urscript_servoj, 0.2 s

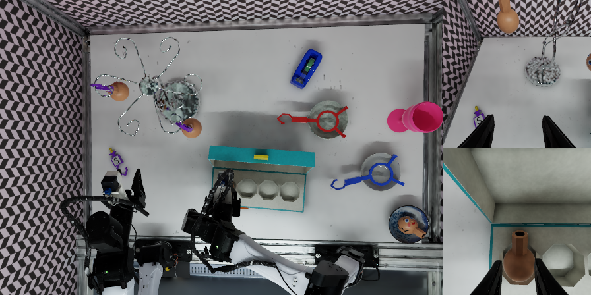R joints 70 118 95 -53 33 68, 233 83 97, 57 0 -82, -4 -100 -3, 34. L joints 9 45 45 -30 5 5, 287 334 232, 85 3 -53, 2 -100 -3, 48. Camera 377 -4 1071, -2 10 -99, -1 -100 -10
servoj([1.2193, 2.0512, 1.6620, -0.9259, 0.5731, 1.1911]) # right
rq_move(162) # right
servoj([0.1568, 0.7876, 0.7784, -0.5274, 0.0958, 0.0900]) # left
rq_move(125) # left

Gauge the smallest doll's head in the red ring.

servoj([1.2284, 2.0793, 1.6800, -0.9465, 0.5947, 1.1968]) # right
rq_move(164) # right
servoj([0.1699, 0.7510, 0.8991, -0.9292, 0.1136, 0.1176]) # left
rq_move(122) # left
